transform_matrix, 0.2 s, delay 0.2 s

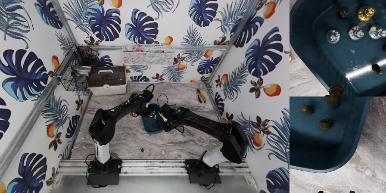R 222 -96 112, 18 8 -98, 44 -90 1, 27. L 323 63 114, 20 -11 -97, -38 -92 2, 15. Camera -127 58 887, 62 0 -78, 0 -100 0
right matrix: 0.878 0.443 0.182 0.222 0.435 -0.896 0.084 -0.096 0.200 0.006 -0.980 0.112; gripper: 0.027
left matrix: 0.903 -0.380 0.201 0.323 -0.365 -0.925 -0.106 0.063 0.226 0.022 -0.974 0.114; gripper: 0.015

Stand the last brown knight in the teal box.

right matrix: 0.513 0.852 0.105 0.120 0.836 -0.524 0.164 -0.103 0.194 0.003 -0.981 0.093; gripper: 0.028
left matrix: 0.940 -0.285 0.187 0.325 -0.278 -0.959 -0.062 -0.002 0.197 0.006 -0.980 0.107; gripper: 0.010
